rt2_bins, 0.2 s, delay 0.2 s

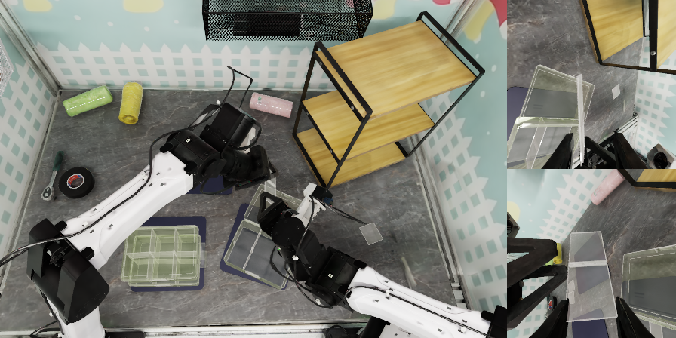R 283 -77 170, 86 27 -43, -19 -60 -77, 44. L 335 -64 202, 17 -62 -76, 1 -77 63, 39. Camera -5 -3 863, 47 -5 -88, -2 -100 4

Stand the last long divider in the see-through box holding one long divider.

0 128 128 128 128 128 128 255 128 128 127 128 129 128 145
